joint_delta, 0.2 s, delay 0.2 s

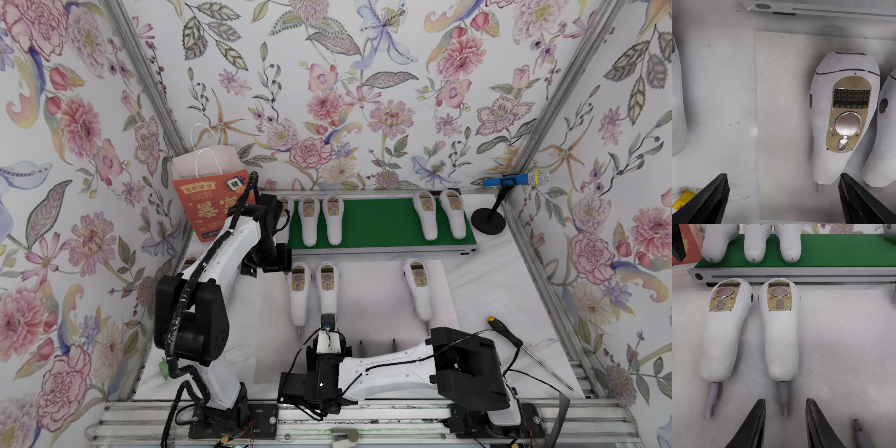R joints 86 119 80 -42 63 81, 175 82 84, 89 0 -46, 0 -100 1, 29. L joints -12 100 85 -72 -2 -16, 326 242 129, 7 1 -100, 9 -100 0, 78. Camera -136 62 875, 64 1 -76, 0 -100 -1

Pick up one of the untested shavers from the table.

R500503498504498494501 L627510461562510645501
